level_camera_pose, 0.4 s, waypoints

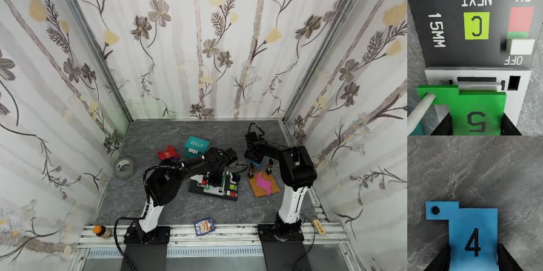R 311 892 546, 22 92 34, 85 -1 -52, 53. L 64 833 369, 2 100 2, -20 3 -98, 54. Camera 908, 0 78 63, 100 0 0
R578723387522592534585499448053 L516708342502600502480503402054

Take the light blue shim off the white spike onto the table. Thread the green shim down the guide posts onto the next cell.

R578723387522592534585499448047 L516711342502600501480501402050
